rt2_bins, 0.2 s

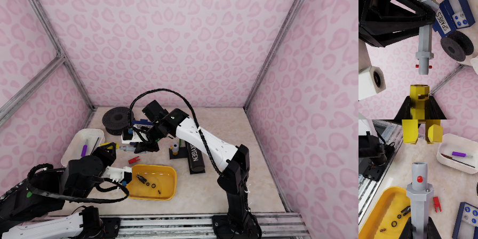R 235 123 260, -16 71 -69, 95 30 9, 17. L 197 196 335, 93 -13 -35, -20 61 -76, 23. Camera -105 -28 828, 66 -4 -75, -2 -100 3

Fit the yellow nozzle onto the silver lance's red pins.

0 128 128 128 128 128 128 255 128 127 125 129 128 128 255
